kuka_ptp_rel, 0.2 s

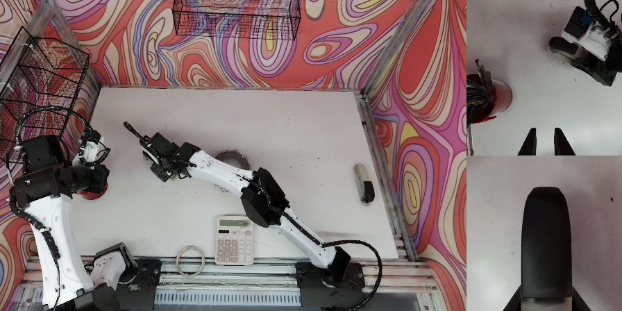R joints 60 150 136 -42 3 6, 333 234 57, 33 45 -83, 79 -61 -1, 34. L joints 25 55 65 -70 18 31, 218 344 238, 56 -10 -82, -18 -98 0, 15. Camera -123 -5 932, 50 0 -87, 1 -100 1

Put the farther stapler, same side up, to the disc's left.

R: PTP_REL {A1 -0.01, A2 0.44, A3 -0.37, A4 0.38, A5 0.02, A6 0.26}
R: GRIP(0.0)
L: GRIP(16.2)
